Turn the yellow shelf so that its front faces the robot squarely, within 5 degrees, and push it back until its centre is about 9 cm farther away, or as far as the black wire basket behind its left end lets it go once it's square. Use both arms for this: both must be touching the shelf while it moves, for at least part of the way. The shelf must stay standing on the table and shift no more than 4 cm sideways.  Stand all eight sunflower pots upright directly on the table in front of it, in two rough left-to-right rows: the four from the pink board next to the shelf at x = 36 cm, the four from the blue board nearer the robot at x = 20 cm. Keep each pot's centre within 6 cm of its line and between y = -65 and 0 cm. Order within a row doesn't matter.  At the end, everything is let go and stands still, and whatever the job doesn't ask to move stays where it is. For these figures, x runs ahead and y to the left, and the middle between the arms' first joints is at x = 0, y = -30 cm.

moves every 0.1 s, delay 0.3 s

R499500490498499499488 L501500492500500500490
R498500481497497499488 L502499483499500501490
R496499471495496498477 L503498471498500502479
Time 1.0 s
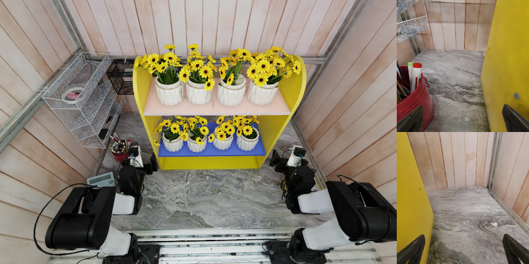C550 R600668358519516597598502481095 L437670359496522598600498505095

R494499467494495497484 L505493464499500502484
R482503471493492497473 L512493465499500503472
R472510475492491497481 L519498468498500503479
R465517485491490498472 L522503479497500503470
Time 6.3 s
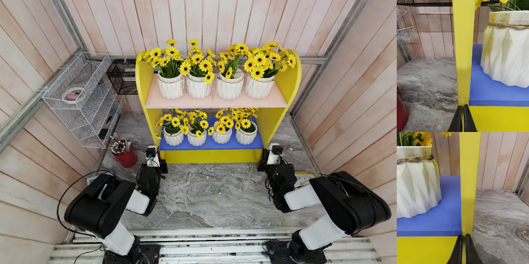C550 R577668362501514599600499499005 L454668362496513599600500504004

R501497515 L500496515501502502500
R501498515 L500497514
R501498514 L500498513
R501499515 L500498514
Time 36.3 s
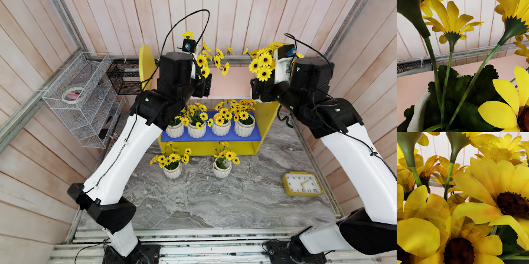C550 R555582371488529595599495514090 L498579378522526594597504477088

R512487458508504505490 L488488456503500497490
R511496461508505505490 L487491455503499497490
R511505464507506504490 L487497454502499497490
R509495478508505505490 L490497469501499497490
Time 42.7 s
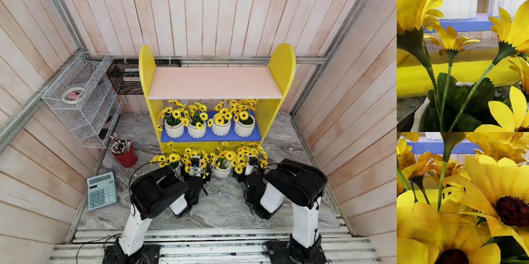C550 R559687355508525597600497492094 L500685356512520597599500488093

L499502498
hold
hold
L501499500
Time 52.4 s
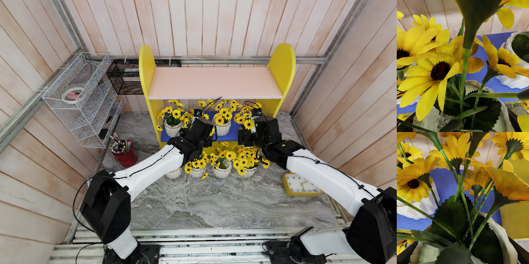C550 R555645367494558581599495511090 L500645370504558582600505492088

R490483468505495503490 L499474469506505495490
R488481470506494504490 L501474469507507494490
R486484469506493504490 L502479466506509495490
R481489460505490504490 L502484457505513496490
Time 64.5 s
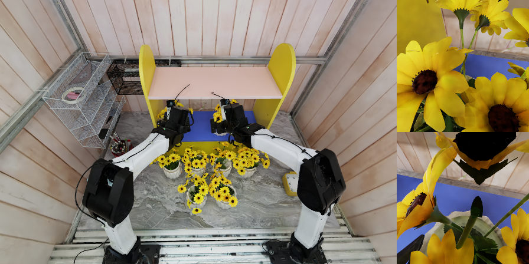C550 R527650392480556580597498526094 L471651390481556581598502521093

hold
hold
R500500500501500500460 L500500500500500499460
R500500500501500500460 L500500500500500499460
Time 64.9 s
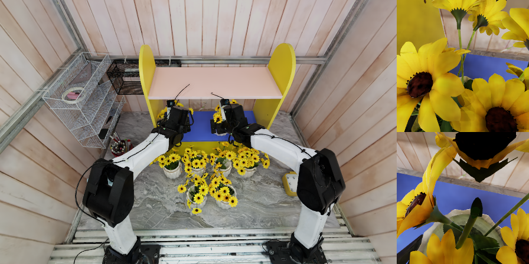C550 R527651391480557580597497526094 L471651391482556581598502521093

R500500500501500500460 L500500500500500500460
R500500500501500500460 L500500500500500500460
R500500500500500500460 L500500500500500500460
hold
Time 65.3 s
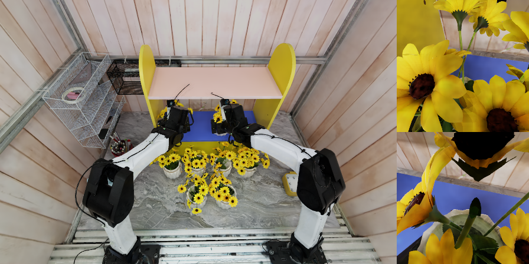C550 R527651391480557580597497526090 L471651391482556581598502521089

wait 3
R502491494 L502490494
R504481487 L503481488
R508477474 L506477475500501500490
R512474461 L507472462
R513470454501499501490 L509469454502502499490
R511467453502499502490 L507468450504502499490
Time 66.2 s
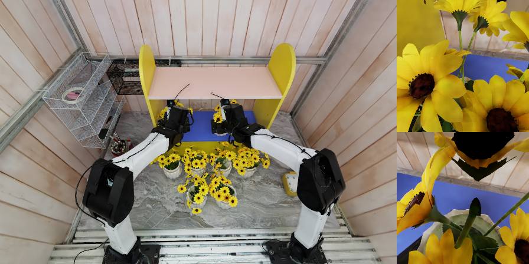C550 R528651390481558579597497526090 L471650390482557580598503520089

R511463456504499503490 L503469452505501499490
R511461457505500504490 L500472453505500499490
R513463457505499505490 L498477452504502499490
R514467456505498505490 L496481451504505499490
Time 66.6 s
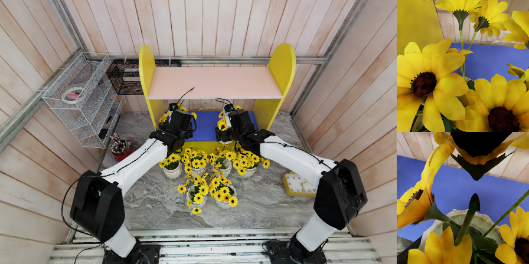C550 R532649375481562576596495528090 L476645376488559580599503514089

R516471456505497505490 L494483451504507500490
R516476457504495505490 L494485453504510499490
R515478457504494505490 L496487456504514499490
R514480457504492505490 L497490457503516499490
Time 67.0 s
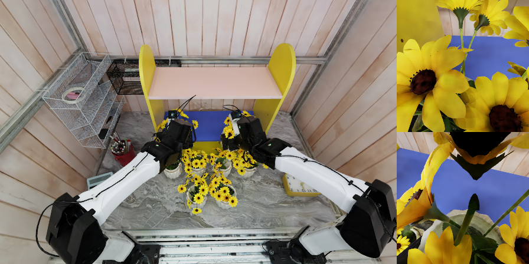C550 R537644362479561576595495531090 L476642361492559581600502508089

R513481456503491504490 L499491457502517500490
R513482456503490504490 L501492457502518500490
R513484456503489504490 L502494457502518500490
R514487455502489503490 L501497457502519500490
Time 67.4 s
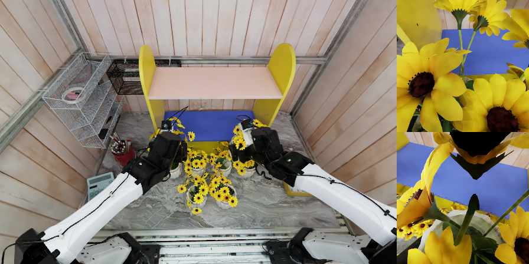C550 R544643348474560575593496535090 L474640348504558581600501494089

R514489455502489503490 L501498457502519500490
R514489456502490503490 L501498457502519500490
R515498457501490503490 L502506459501519501490
R515506459501490502490 L502513460501520501490
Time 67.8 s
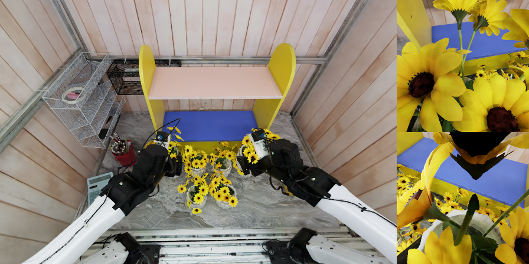C550 R549641334467559573590496544090 L473639335518557580597500477089

R514512462500490502490 L502520463501519501490
R508522472500491502490 L503529473501517500490
R503528483501491502490 L504534484502514500490
R499534490501492503490 L505538493502512499490
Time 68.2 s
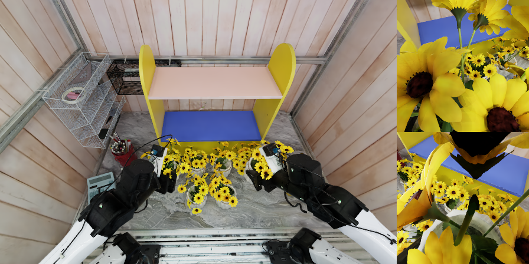C550 R555643322461559571586496551090 L473642322532558575592500460089

R495531497503493504490 L508535499504511498490
R491525502506493506490 L509530503507511496490
R489520506508493507490 L510525506509510495490
R490518508509494508490 L511524508510510494490
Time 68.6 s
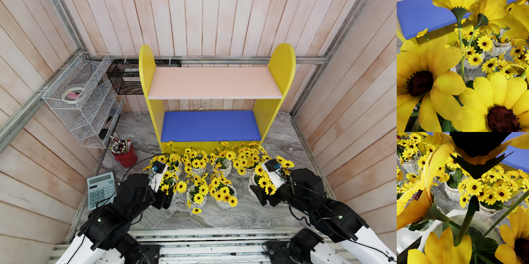C550 R559660316460565565583497555090 L471658317537564568587500451089

R490516509510494508490 L512522509510510494490
R489513510510494508490 L512519509511510494490
R488500510510495507490 L511506509511508494490
R488496511510496507490 L511502509511507495490
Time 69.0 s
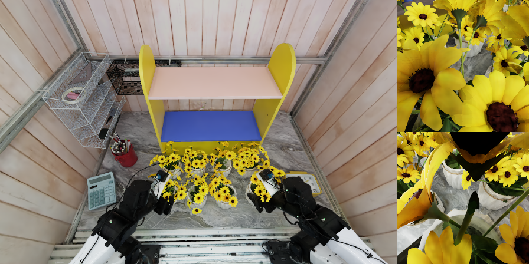C550 R559675315458566562581498558090 L471674316542565564584499446089

R488493512511496508490 L511498510511506495490
R490496511510497507490 L509501510510505495490
R491497509508497506490 L507502508509503496490
R491493510508498506490 L507499507509503496490
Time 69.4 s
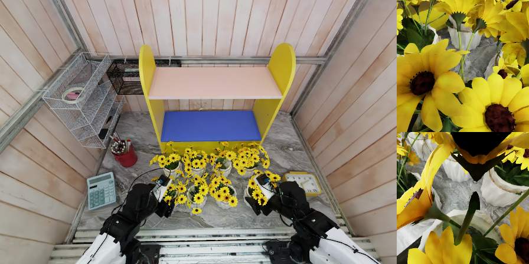C550 R559682316455564562580498560090 L472681317546563563581499442089

R491489510509498507490 L507495507510503496490
R492490509508498507490 L507495507509503496490
R493492507507498506490 L506497506508502496490
R493495506505498505490 L506498506507502496490
